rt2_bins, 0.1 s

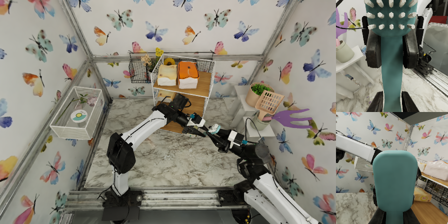R 198 -120 373, 45 85 29, 80 -53 30, 20. L 226 -108 317, -45 -85 -29, -80 52 -29, 24. Camera -120 62 896, 63 0 -77, -1 -100 -1

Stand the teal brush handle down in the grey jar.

0 128 128 127 128 129 128 218 128 128 128 128 128 128 115
